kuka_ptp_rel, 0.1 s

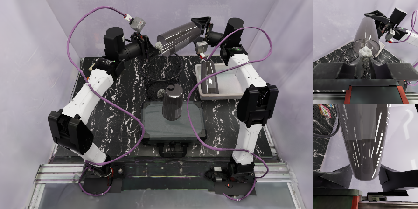R joints 7 121 113 8 -62 -88, 573 -99 361, 36 93 -2, 3 1 100, 77. L joints -18 93 90 -6 32 -12, 433 62 361, 63 -77 -12, -72 -63 28, 26. Camera -124 31 855, 50 3 -86, 3 -100 -2

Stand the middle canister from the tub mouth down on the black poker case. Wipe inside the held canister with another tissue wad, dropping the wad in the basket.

R: GRIP(35.2)
L: PTP_REL {A1 0.30, A2 -0.26, A3 0.13, A4 -0.86, A5 0.20, A6 0.17}
L: GRIP(0.0)
